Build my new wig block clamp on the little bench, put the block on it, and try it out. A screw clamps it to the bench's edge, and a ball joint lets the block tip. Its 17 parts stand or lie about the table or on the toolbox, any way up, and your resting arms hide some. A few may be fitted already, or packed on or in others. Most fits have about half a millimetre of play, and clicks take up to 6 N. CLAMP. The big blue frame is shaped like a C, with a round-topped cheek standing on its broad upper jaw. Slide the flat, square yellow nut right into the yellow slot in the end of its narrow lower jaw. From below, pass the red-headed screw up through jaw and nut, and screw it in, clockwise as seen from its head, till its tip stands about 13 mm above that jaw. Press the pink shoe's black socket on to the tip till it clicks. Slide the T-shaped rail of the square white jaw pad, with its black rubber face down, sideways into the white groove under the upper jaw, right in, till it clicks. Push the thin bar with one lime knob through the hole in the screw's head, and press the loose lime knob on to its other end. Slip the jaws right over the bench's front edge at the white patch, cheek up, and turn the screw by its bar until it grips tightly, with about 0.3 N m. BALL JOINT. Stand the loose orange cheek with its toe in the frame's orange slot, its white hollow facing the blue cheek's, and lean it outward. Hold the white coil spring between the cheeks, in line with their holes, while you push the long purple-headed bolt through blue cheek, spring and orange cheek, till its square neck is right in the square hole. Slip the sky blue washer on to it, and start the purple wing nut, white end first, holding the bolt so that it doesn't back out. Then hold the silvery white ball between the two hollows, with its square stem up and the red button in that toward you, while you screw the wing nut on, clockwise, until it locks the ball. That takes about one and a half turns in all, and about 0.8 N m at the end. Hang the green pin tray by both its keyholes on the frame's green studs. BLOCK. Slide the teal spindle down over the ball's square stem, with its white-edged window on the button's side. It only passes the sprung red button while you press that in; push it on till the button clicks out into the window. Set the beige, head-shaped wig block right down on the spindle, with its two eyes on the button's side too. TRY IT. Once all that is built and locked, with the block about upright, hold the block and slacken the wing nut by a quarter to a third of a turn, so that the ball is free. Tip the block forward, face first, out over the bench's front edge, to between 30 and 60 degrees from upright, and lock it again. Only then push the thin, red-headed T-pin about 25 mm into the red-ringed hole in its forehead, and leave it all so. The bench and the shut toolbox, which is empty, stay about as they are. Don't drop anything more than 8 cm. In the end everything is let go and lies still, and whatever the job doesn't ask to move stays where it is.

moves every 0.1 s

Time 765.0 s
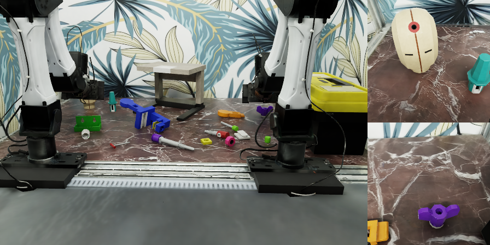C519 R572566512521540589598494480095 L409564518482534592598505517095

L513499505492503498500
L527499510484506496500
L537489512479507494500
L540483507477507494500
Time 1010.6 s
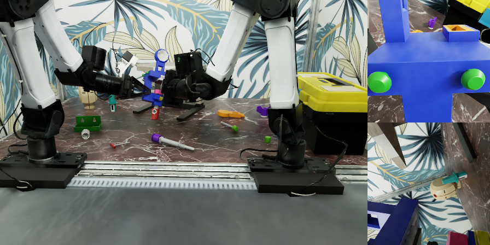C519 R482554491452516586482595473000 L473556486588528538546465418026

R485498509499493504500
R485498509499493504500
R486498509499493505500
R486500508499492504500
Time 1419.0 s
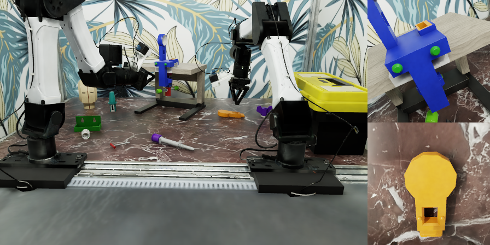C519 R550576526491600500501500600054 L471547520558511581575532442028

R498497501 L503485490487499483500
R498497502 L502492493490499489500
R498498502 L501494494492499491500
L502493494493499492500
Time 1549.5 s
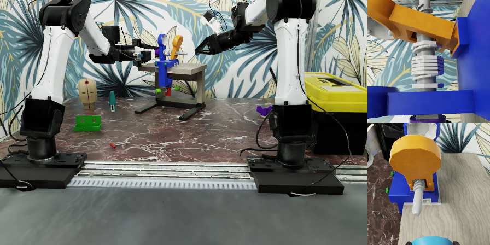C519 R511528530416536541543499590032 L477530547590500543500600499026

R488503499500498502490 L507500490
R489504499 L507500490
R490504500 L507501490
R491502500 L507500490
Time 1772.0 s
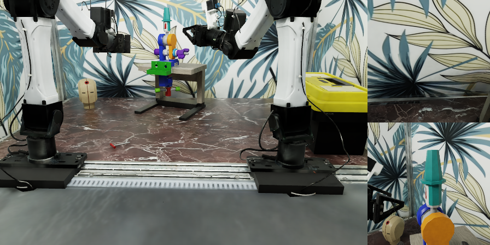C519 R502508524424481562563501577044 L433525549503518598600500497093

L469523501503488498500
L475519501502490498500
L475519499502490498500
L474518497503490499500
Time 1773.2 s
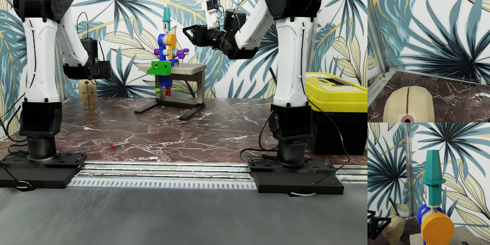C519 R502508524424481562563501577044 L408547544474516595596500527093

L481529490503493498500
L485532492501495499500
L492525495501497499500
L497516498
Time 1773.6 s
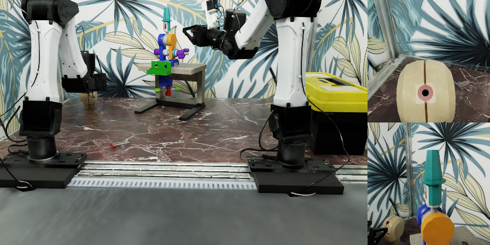C519 R502508524424481562563501577044 L403559541468517593595501532093

L499512498502499499500
L499511498
L499511498500499499500
L499511498
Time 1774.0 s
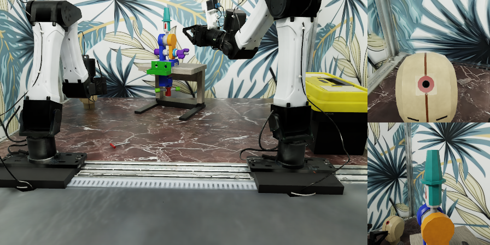C519 R502508524424481562563501577044 L403562541468516593594500533093

L499512497
L499512497498499499500
L499513497
L499510498
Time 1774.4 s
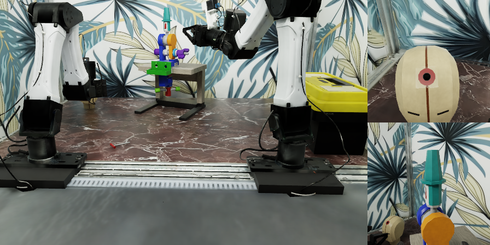C519 R502508524424481562563501577044 L403565541467517593594500533093

L500509498
L500507498
L500505498
L500505498
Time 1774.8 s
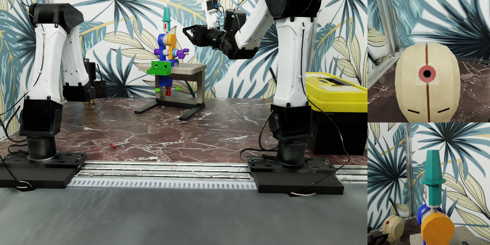C519 R502508524424481562563501577044 L403565541467517593594500533093

L500505498
L500505498
L500504499
L500502499
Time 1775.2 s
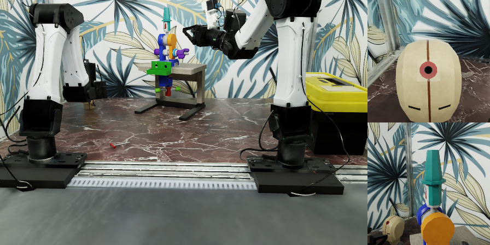C519 R502508524424481562563501577044 L402566541467517593594500534093

hold
hold
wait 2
L497506514498501500500
L494512525
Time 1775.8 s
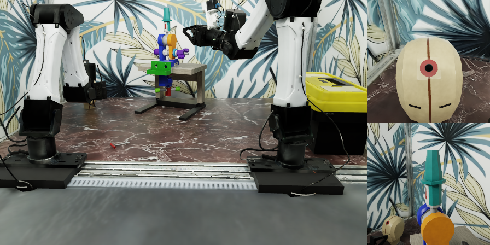C519 R502508524424481562563501577044 L402567541467518593594500534093

L493512529497502500500
L493509529
L496504527499502500500
L497502527
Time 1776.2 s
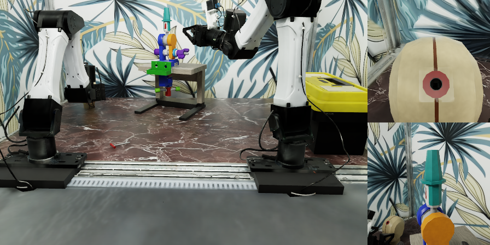C519 R502508524424481562563501577044 L398571550465520591593500536093

L498503523
L499503516
L499500514
L500498514501502500500
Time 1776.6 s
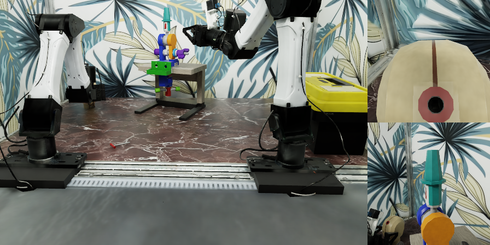C519 R502508524424481562563501577044 L397572554465520591593500536093

L500497515
L499498515
L499498512
L499498512
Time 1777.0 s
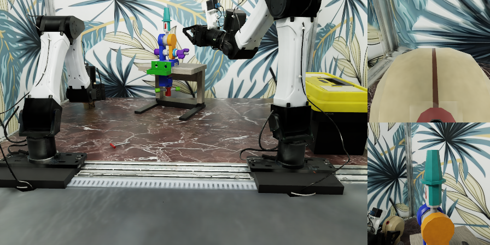C519 R502508524424481562563501577044 L396573556464520591593500536093

L500497512502502500500
L501497511
L502497508
L502496507
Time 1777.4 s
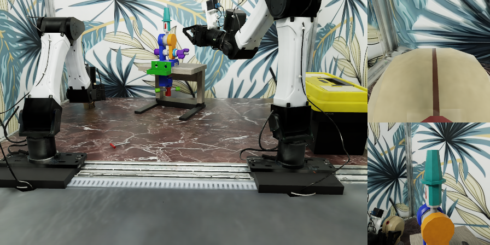C519 R502508524424481562563501577044 L396573557464520591593500536093

L502494507
L502494507
L502494507
L501495505
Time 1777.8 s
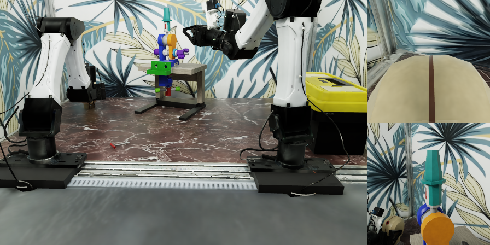C519 R502508524424481562563501577044 L396572558465519592593499536093

L501498503
hold
L501500501500501501460
L500499500500500501460
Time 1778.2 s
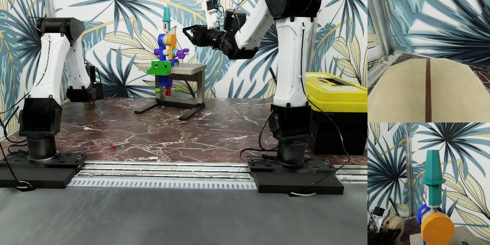C519 R502508524424481562563501577044 L396572559466519592594499535073

L500499500500500501460
L499499500500500501460
L499499500500500501460
L500499500500500500460
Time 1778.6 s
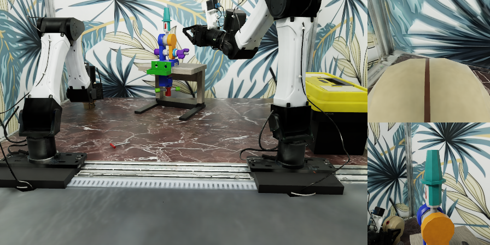C519 R502508524424481562563501577044 L396572559466519592594499534072

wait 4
L499494499499500500490
L499488498
L499474495
L499460492
L500461492
L500466494504500500490
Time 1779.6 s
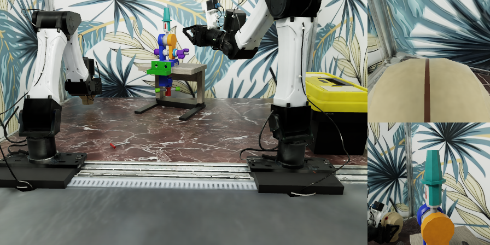C519 R502508524424481562563501577044 L396566558466521592594500534072

L501479496504500500490
L501490496
L501489496
L501487497503500500490
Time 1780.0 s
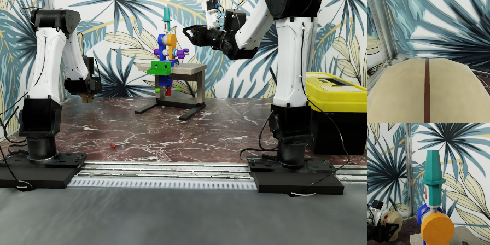C519 R502508524424481562563501577044 L396566557466522592594501534072

L501486498503500500490
L501485500504500500490
L501486501504500500490
L501492500
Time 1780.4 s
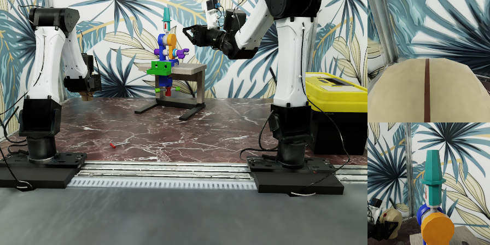C519 R502508524424481562563501577044 L396563557466520592594500534072

L501497500
hold
hold
hold
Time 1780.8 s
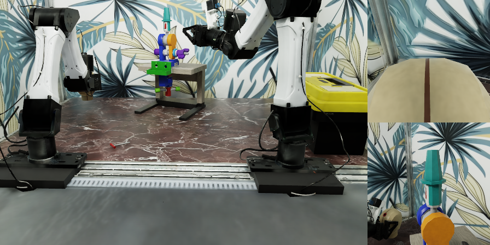C519 R502508524424481562563501577044 L396562557466519592594500534072

hold
hold
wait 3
L510491505500502499490
L521481510500505499490
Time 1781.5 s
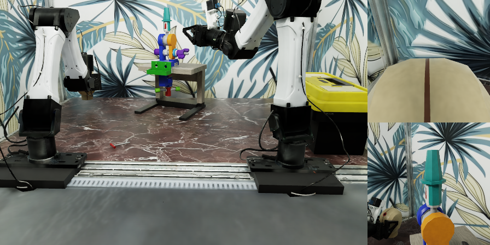C519 R502508524424481562563501577044 L396562557466519592594500534072

L528473514500507499490
L532462517503507498490
L530457517504507498490
L528459515504507498490
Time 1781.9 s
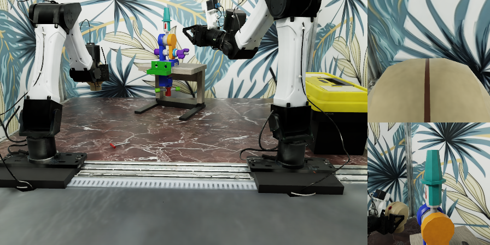C519 R502508524424481562563501577044 L406551561474516595596498527072

L519472511502505498490
L520473510501505498490
L522470509501505498490
L527462509503506497490
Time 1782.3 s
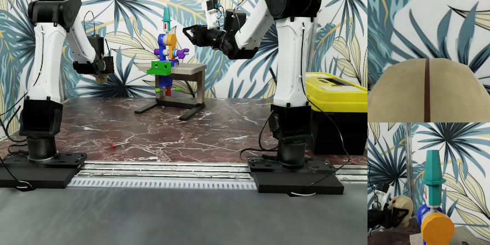C519 R502508524424481562563501577044 L411545563477514596597497523072

L523465508503506497490
L522462506504506497490
L522463505503506497490
L526460504503506497490
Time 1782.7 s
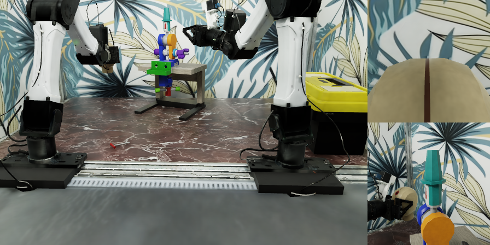C519 R502508524424481562563501577044 L418534565484510598598495517072

L522466504503505498490
L523462502504506498490
L522462501503506498490
L525457500503506497490
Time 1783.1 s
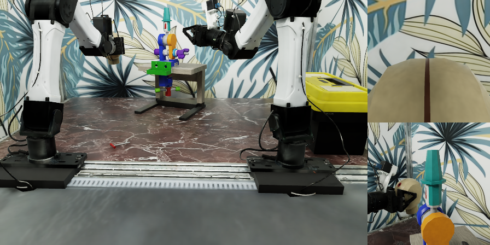C519 R502508524424481562563501577044 L425524565489507599599493512072

L521462500503506497490
L522460497504506497490
L522461495503506497490
L524458495503506497490
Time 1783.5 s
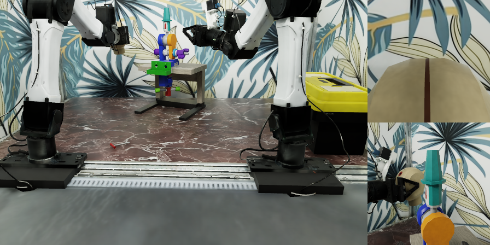C519 R502508524424481562563501577044 L431514564494503600599491506072

L521464496503506498490
L520460493503506497490
L520460491503506497490
L522456490503506497490
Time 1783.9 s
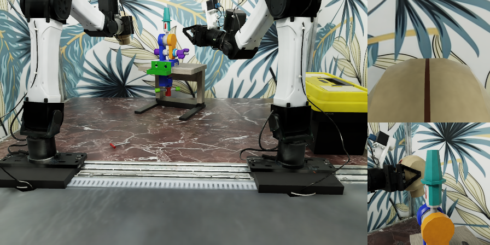C519 R502508524424481562563501577044 L437505563498500600599490502072

L519462491503506498490
L519461489503506497490
L518461487503506497490
L520458486503507497490
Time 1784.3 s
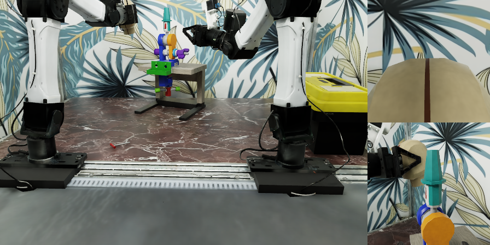C519 R502508524424481562563501577044 L443494559504496600599488495072

L518464488503506498490
L517461485503506497490
L516461483503506497490
L519457480502507497490
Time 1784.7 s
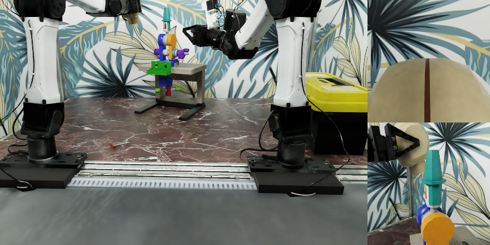C519 R502508524424481562563501577044 L448484555509492599599486490072

L516464484502506498490
L515462481503506498490
L514464480502506498490
L516462477502507497490
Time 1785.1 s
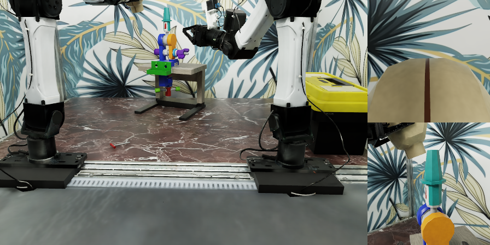C519 R502508524424481562563501577044 L453474550514489598598485484072

L513468481502506498490
L512466478502507497490
L511465476502507497490
L514462473502508497490
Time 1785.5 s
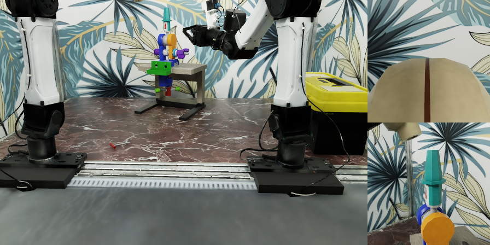C519 R502508524424481562563501577044 L456465544518486597597484479072

L512469478502506498490
L512468476501507498490
L513470475500507499490
L513475477498507500490
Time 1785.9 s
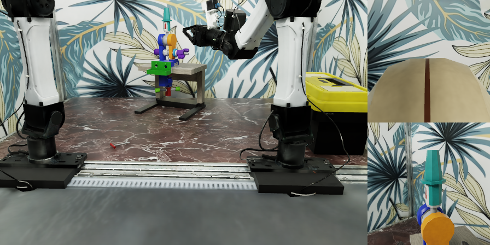C519 R502508524424481562563501577045 L460454536524482595595483473072

L521485485495508503490
L527497495491509507490
L534512509488509510490
L541531523485508514490
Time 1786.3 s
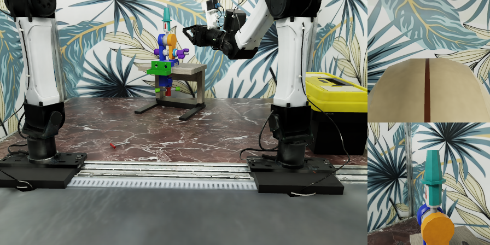C519 R502508524424481562563501577045 L464445531531481593593484466072

L536543527484506514490
L535555528481506516490
L532555523481506516490
L524539515486505512490
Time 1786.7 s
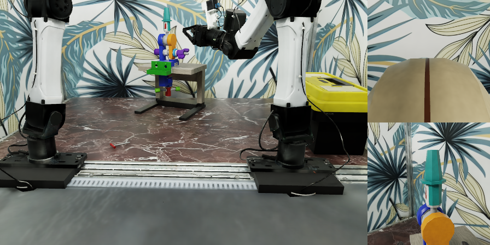C519 R502508524424481562563501577045 L475457539537501593592490463072

L523535511488505511490
L522534510489505511490
L524530512491505510490
L525530514492505509490
